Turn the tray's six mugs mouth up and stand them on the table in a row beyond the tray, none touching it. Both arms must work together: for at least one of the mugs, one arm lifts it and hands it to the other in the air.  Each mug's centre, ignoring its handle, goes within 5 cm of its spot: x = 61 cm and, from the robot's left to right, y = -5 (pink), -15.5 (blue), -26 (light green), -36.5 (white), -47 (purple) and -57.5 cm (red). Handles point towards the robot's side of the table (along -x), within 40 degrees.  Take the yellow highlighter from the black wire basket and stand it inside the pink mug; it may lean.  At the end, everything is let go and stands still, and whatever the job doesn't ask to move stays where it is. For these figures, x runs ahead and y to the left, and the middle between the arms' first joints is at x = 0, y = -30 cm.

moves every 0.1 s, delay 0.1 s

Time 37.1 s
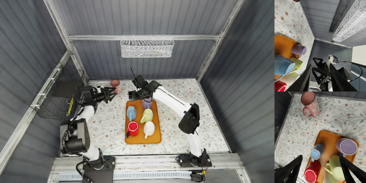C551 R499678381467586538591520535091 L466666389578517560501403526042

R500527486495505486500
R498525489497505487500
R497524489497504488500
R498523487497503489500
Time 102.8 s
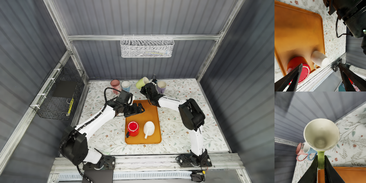C551 R515690417469545584576565494013 L507684353558578525581443491090

R497503508497498468490 L472524468511503529500
R498507506496498468490 L471523471512504529500
R498512504496497467490 L472523476513504529500
R498515503496497468490 L472523481513504528500
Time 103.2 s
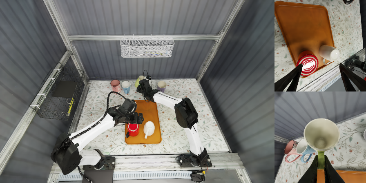C551 R510691420479554582591542496013 L503689342542586531591464477090

R503511501497498475490 L475519488510501522500
R505510501498498479490 L477517493508500518500
R506507501498499482490 L480514496508499515500
R504503504500500485490 L483513496507500514500
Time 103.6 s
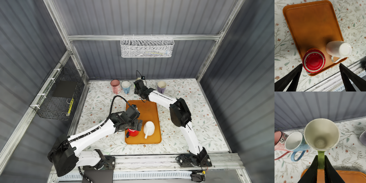C551 R508697421487561578598520500013 L500694338529588538594483469090

R503501503501500487490 L486511496506500512500
R503501501501500488490 L487508498506499510500
R503500501501500489490 L488507499505499509500
R503499503501501490490 L489507499504499508500
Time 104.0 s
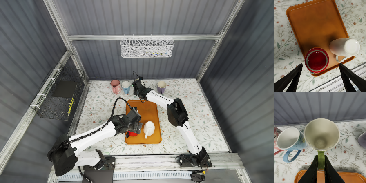C551 R506701421492564577600509503013 L498697337523588541594492466090

R504499503501501491490 L489506499504499507500
R505497502501502492490 L490506499503498507500
R507495501501502494490 L490506499502498506500
R507493501502502495490 L490504499502498505500
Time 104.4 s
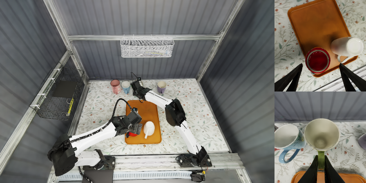C551 R506703422494565576600504504013 L498697337521588543594494465090

R507491501502502496490 L490504499502498505500
R506491502503502497490 L490505499501498505500
R506491502502503497490 L490504499501498505500
R506491501502502498490 L492503498501498504500
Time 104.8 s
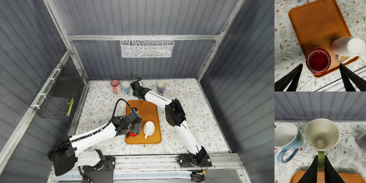C551 R506703422496565576600502504013 L497697337520588544594496465090

R504492501 L493503498500498504500
R502494500 L495502498500499503500
R501495500 L496501498
R501495500 L498501499
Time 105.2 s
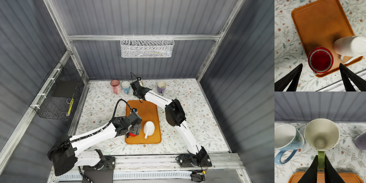C551 R507702422498564577600500502013 L496698337517588545594499466090

R500495500
R500496500
R500496500
R500496500
R500496500
R500496500
R500496500
R500496500
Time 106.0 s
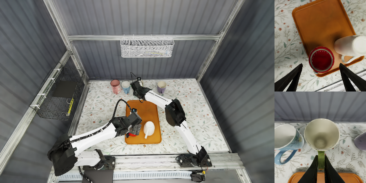C551 R507702422498564577600500502013 L495698337516588545594500466090

R500496500
R500496500
R500496500
R500497500
R500500500 L501503501
R500503501 L502506501
R500511502 L503514503
R500519504 L505520506
R499524504 L507527508
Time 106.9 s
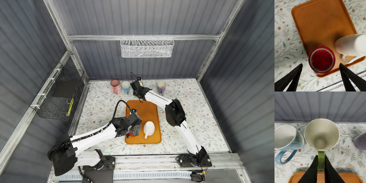C551 R507702422498564577600500502013 L495701336516588545594500466090

R499527504 L508529509
R499526504 L508528509
R500526503 L508527511501500497500
R500525503 L507522510501500497500
